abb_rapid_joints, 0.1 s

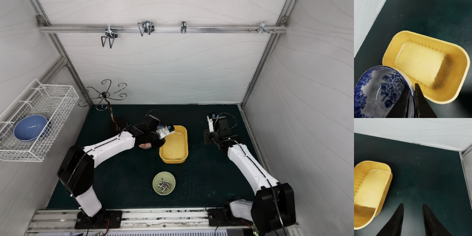R joints 13 73 55 -28 4 1, 360 -238 179, 70 8 -71, 16 -99 4, 37. L joints -37 101 75 -27 7 29, 358 15 129, 41 -45 -79, -88 -42 -22, 8. Camera -136 -46 883, 65 -2 -76, -2 -100 1
T_ROB_R: MoveAbsJ [12.7,72.6,55.2,-27.7,3.7,1.1], vmax, fine, tool0;
T_ROB_R: g_MoveTo 36.9;
T_ROB_L: MoveAbsJ [-36.6,100.9,75.0,-27.3,6.5,29.3], vmax, fine, tool0;
T_ROB_L: g_MoveTo 8.4;

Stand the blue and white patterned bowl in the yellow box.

T_ROB_R: MoveAbsJ [12.6,72.1,55.4,-29.5,-0.4,0.0], vmax, fine, tool0;
T_ROB_R: g_MoveTo 37.7;
T_ROB_L: MoveAbsJ [-38.1,103.1,81.6,-28.3,10.9,34.9], vmax, fine, tool0;
T_ROB_L: g_MoveTo 0.0;
